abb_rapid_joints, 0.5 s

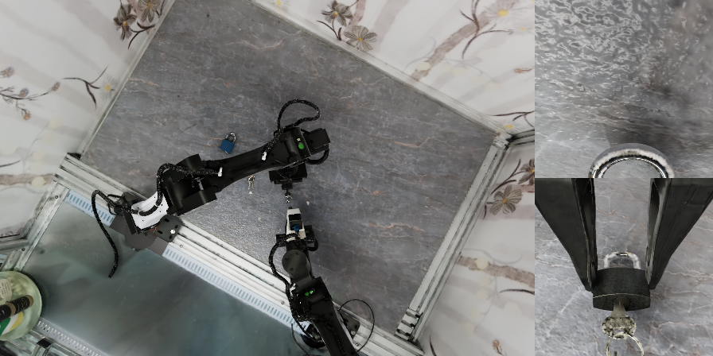R joints 57 77 14 32 19 10, 222 -59 71, 71 51 -49, 58 -81 1, 0. L joints -38 134 110 -72 25 -74, 294 -9 39, -33 -23 -91, 59 -81 0, 31. Camera 234 31 920, 5 2 -100, 48 -87 1
T_ROB_R: MoveAbsJ [56.9,76.7,14.4,32.0,18.8,10.5], vmax, fine, tool0;
T_ROB_R: g_MoveTo 0.0;
T_ROB_L: MoveAbsJ [-37.9,134.2,109.6,-72.0,24.6,-73.6], vmax, fine, tool0;
T_ROB_L: g_MoveTo 31.2;

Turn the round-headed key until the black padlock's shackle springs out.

T_ROB_R: MoveAbsJ [55.5,86.4,18.1,37.8,17.5,9.6], vmax, fine, tool0;
T_ROB_L: g_MoveTo 18.9;
